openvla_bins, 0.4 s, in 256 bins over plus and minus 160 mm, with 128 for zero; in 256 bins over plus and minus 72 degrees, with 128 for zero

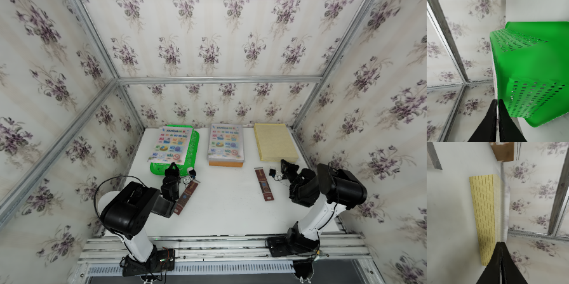R 403 113 854, -11 -61 79, 2 -79 -61, 2. L -215 123 792, -18 -65 74, -1 75 66, 2. Camera 786, 0 -65 -76

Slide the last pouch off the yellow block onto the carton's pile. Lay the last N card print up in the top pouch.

128 128 128 128 128 128 0 128 129 129 127 127 128 38
